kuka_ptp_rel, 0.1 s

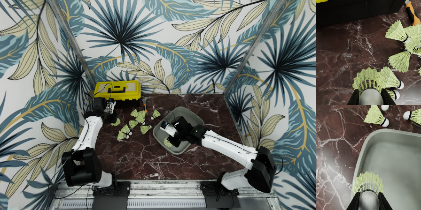R joints 47 84 64 -38 -3 -10, 246 -21 155, 30 45 -84, 85 -53 2, 24. L joints 8 86 69 -42 9 14, 379 337 167, 52 -8 -85, -14 -99 0, 27. Camera -88 63 897, 62 -2 -79, -1 -100 2

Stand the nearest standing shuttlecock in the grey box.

R: PTP_REL {A1 -1.22, A2 -0.61, A3 -0.46, A4 -0.26, A5 -0.56, A6 -1.18}
R: GRIP(14.3)
L: GRIP(16.4)
